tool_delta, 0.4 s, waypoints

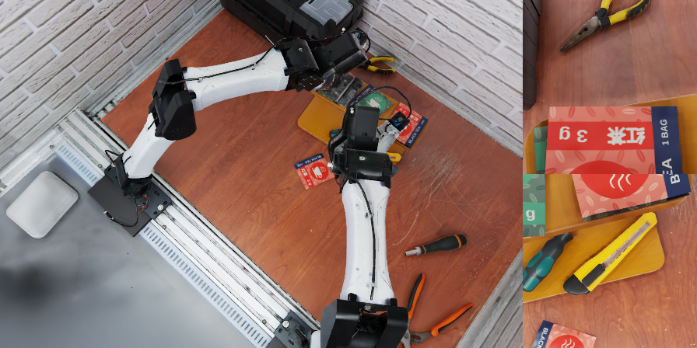R 232 766 278, 39 84 37, 67 2 -74, 89. L 183 778 486, 43 78 46, 73 0 -69, 88. Camera 957, 0 96 29, 100 0 0

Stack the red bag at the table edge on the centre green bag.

R373428581478512524501 L527485445501501499501
